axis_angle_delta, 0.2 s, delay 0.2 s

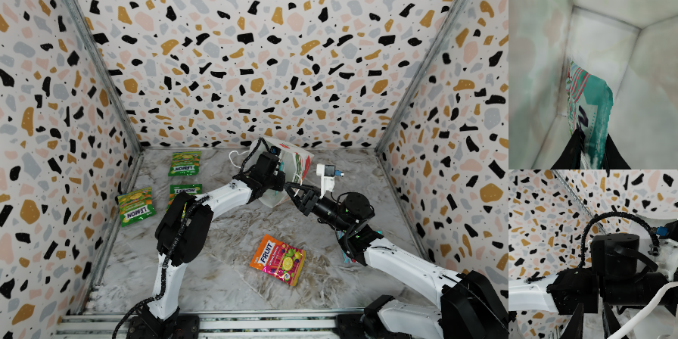R 305 -54 309, 58 81 10, 65 -39 -65, 19. L 471 -53 145, 65 -47 -60, -43 -87 22, 19. Camera -126 62 895, 64 -2 -76, -1 -100 2

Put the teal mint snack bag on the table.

right gripper: 1.6
left position: -1.1 0.8 1.2; rotation: -0.71 0.02 -0.71 0.6; gripper: 1.6
